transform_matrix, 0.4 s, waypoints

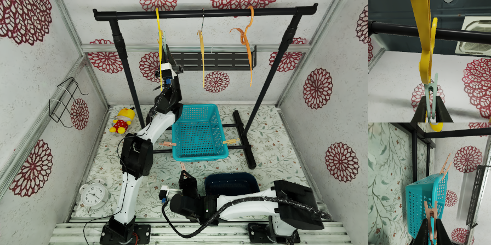R 197 63 161, 92 23 -30, 29 8 95, 11. L 489 127 561, 44 17 88, 7 -99 15, 12. Camera -126 64 895, 64 0 -77, -1 -100 0
right matrix: -0.245 0.292 0.924 0.197 0.969 0.082 0.231 0.063 -0.008 0.953 -0.304 0.161; gripper: 0.011
left matrix: -0.894 0.067 0.443 0.489 0.008 -0.986 0.165 0.127 0.448 0.151 0.881 0.561; gripper: 0.012

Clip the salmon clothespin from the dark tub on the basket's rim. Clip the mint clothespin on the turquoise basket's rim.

right matrix: -0.238 0.288 0.928 0.200 0.971 0.078 0.225 0.062 -0.008 0.954 -0.299 0.161; gripper: 0.009
left gripper: 0.008
